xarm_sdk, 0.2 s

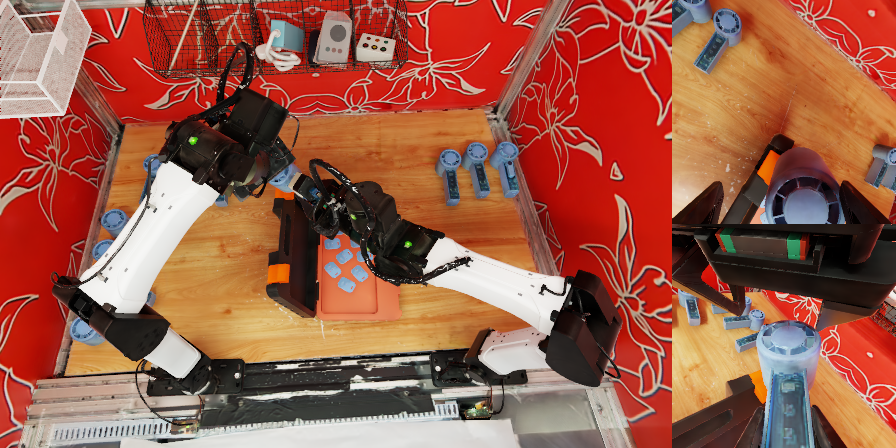R 293 49 273, 68 68 -27, 73 -58 38, 30. L 333 131 298, 56 -2 -83, 48 -80 34, 80. Camera -103 5 888, 47 -1 -88, -3 -100 0
right.set_servo_cartesian([293.0, 49.3, 272.6, 125.6, -62.4, 102.5])
right.set_gripper_position(269)
left.set_servo_cartesian([333.3, 131.2, 297.9, 157.4, -26.3, 41.5])
left.set_gripper_position(716)

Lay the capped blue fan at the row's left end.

right.set_servo_cartesian([318.0, 38.9, 270.2, 117.7, -66.2, 107.7])
right.set_gripper_position(0)
left.set_servo_cartesian([315.0, 133.5, 324.1, 157.9, -25.8, 41.4])
left.set_gripper_position(720)
